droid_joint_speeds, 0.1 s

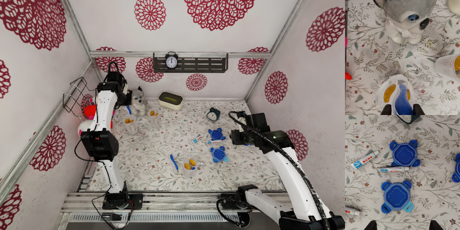R joints 8 60 69 -68 2 4, 247 -269 262, 57 4 -82, 8 -100 1, 47. L joints 2 114 123 -70 1 2, 473 324 264, 48 1 -88, 0 -100 -1, 21. Camera -130 53 879, 64 0 -77, 0 -100 0

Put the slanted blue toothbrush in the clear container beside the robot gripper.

[0.00, 0.00, 0.00, 0.00, 0.00, 0.00, 0.49, 0.01, -0.04, -0.03, 0.02, 0.01, 0.01, 0.83]
